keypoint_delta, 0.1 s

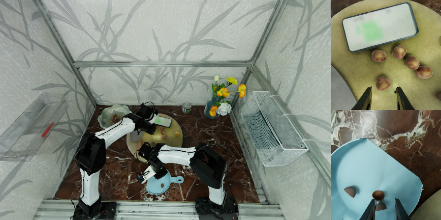R -66 846 268, -10 99 -9, -55 2 83, 30. L -103 777 530, 27 88 39, 84 -2 -54, 35. Camera 888, -2 75 67, 100 2 0

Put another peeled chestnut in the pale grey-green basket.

R500500500498500504503500496 L499509496492502506499500500
